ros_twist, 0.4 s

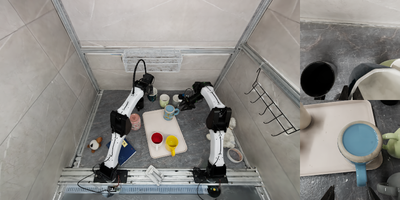R 433 -176 143, -10 65 -75, 99 11 -4, 42. L 546 90 197, 60 -6 -80, 2 -100 9, 8. Camera -116 68 891, 64 0 -77, 0 -100 0

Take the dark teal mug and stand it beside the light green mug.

right_twist: {linear: {x: 0.020, y: -0.013, z: -0.018}, angular: {x: -0.05, y: -0.05, z: 0.05}}
right_gripper: {position: 0.042}
left_twist: {linear: {x: 0.013, y: -0.006, z: -0.049}, angular: {x: 0.03, y: 0.04, z: -0.01}}
left_gripper: {position: 0.000}
